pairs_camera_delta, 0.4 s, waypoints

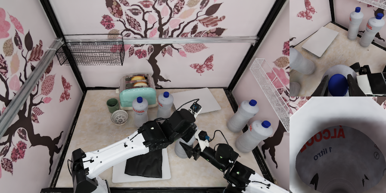R 202 202 755, -68 -43 60, 73 -51 46, 77. L 193 113 667, 63 -10 77, 67 57 -47, 31. Camera 918, -2 -66 -75

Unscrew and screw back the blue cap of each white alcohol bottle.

R: position x=+6 y=-6 z=+0 rotation rx=+2.8 ry=+4.4 rz=+6.4 grip=-40 | L: position x=+5 y=-14 z=-16 rotation rx=+0.5 ry=-5.0 rz=-8.6 grip=-31
